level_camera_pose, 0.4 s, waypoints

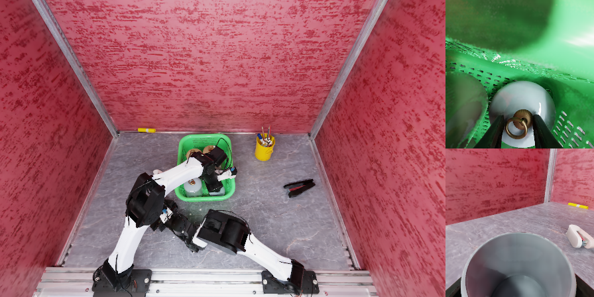R -287 869 361, -81 1 58, 58 0 81, 81. L -21 874 468, 22 97 8, 34 0 -94, 30. Camera 923, 1 78 62, 100 -1 0
R428717340419501558558500581081 L495719367522597508534500406030

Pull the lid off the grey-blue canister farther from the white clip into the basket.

R428718340419502558558500581089 L495719367523597508535499406043
